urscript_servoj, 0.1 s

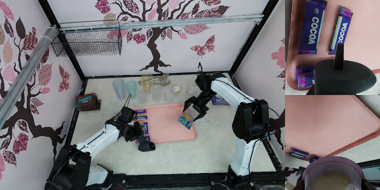R joints 15 116 98 -84 -31 57, 312 -134 134, -28 46 -84, -74 -66 -12, 68. L joints -27 75 39 -31 20 -51, 228 137 70, 20 -45 -87, 32 -81 49, 33. Camera -120 76 886, 60 5 -79, 2 -100 -5
servoj([0.2568, 2.0168, 1.7159, -1.4578, -0.5400, 0.9974]) # right
rq_move(64) # right
servoj([-0.4724, 1.3166, 0.6866, -0.5334, 0.3479, -0.8979]) # left
rq_move(162) # left

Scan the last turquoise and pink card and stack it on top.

servoj([0.1804, 1.9320, 1.6646, -1.4926, -0.4355, 0.8932]) # right
rq_move(96) # right
servoj([-0.5433, 1.3133, 0.7307, -0.5668, 0.2715, -0.8303]) # left
rq_move(255) # left
